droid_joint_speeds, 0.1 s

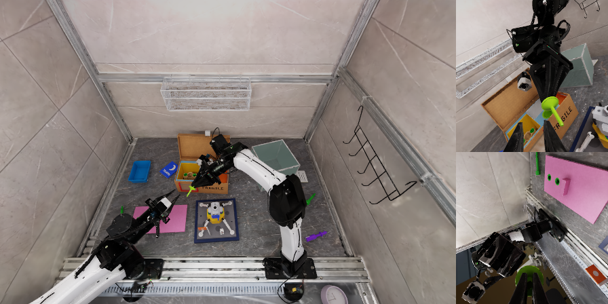R joints 38 113 102 -57 -62 38, 256 74 247, -40 81 -43, -4 -49 -87, 6. L joints -41 18 14 7 -2 29, 196 140 272, 77 -64 5, -54 -69 -47, 20. Camera -131 -48 905, 65 -1 -76, 0 -100 1

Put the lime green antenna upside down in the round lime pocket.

[-0.01, 0.14, 0.15, -0.02, -0.21, 0.59, 1.00, 0.01, 0.01, 0.00, 0.08, 0.03, 0.01, 0.79]
